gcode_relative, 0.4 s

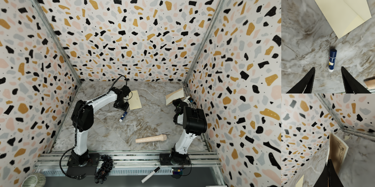R 441 -405 116, 96 -22 -18, -28 -66 -69, 2. L 356 73 87, 12 -2 -99, -36 -93 -3, 62. Camera -132 -58 884, 63 -2 -77, -1 -100 2

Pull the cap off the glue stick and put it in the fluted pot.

T1 G91 G1 X-5.0 Y0.9 Z-8.2 A-0.2 B-3.7 C0.5 S0.0
T2 G91 G1 X0.3 Y-11.0 Z-1.2 A-0.2 B2.9 C-1.3 S60.9
